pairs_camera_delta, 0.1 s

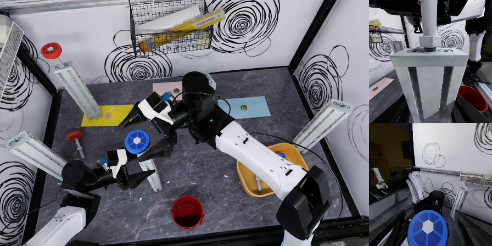R -118 42 524, -82 49 -28, -57 -72 40, 91. L -106 112 659, 95 -29 12, 31 83 -46, 61. Camera 865, -1 -50 -87

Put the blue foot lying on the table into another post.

R: position x=+5 y=+3 z=+5 rotation rx=-0.9 ry=-0.6 rz=-2.7 grip=+1 | L: position x=+0 y=+0 z=+3 rotation rx=-0.8 ry=-0.1 rz=-0.1 grip=-22
